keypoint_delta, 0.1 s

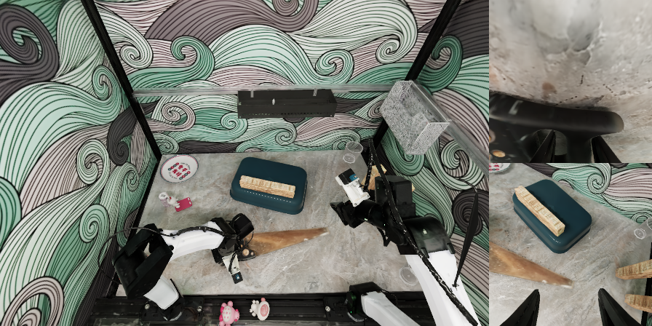R 277 592 371, -27 64 72, 87 -16 47, 60. L -96 874 319, -8 99 13, -91 -2 -40, 37. Camera 897, -2 74 67, 100 3 0

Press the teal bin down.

R500500500504499502497500498 L499488497489498495498501498
